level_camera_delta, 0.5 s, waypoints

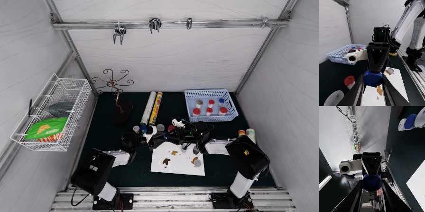R 36 726 359, -100 0 -5, 0 100 -1, 39. L 18 725 360, 97 0 23, 23 0 -97, 39. Camera 905, -1 78 62, 100 1 0

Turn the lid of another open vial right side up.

R499499500500500500542 L500502500499500500493
